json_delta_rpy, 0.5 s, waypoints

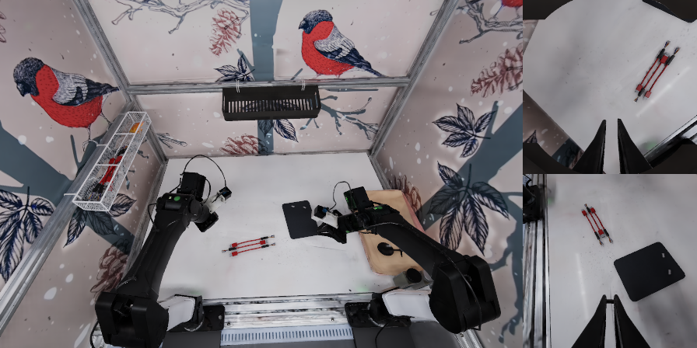R 247 -138 130, 13 66 -74, 96 -26 -6, 12. L 280 253 197, 36 -13 -92, -74 -64 -20, 16. Camera -101 73 891, 64 0 -77, -2 -100 -1

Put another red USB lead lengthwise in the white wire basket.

{"right": {"position": {"x": 5.8, "y": 3.3, "z": 13.2}, "rotation": {"roll": 1.6, "pitch": -2.8, "yaw": 0.1}, "grip": 0.00}, "left": {"position": {"x": -2.6, "y": -73.5, "z": -49.8}, "rotation": {"roll": -7.5, "pitch": 1.6, "yaw": -15.5}}}
